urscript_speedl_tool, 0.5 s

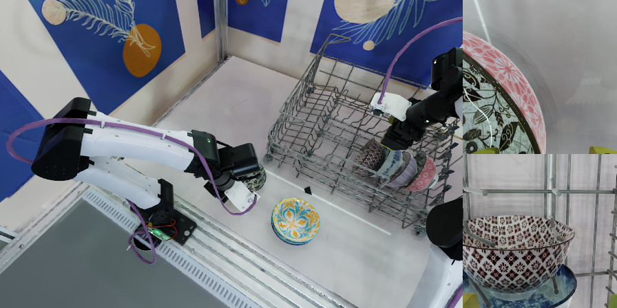R 410 506 426, -9 93 35, 49 -26 83, 58. L -2 651 338, 22 95 23, -68 32 -66, 38. Camera 707, -1 82 58, 100 1 0

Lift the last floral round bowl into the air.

speedl(in_tool([0.017, -0.041, -0.032, 0.03, 0.24, -0.03]), a=5) # right
rq_move(50) # right
speedl(in_tool([-0.001, -0.003, -0.005, 0.00, 0.00, 0.00]), a=5) # left
rq_move(255) # left
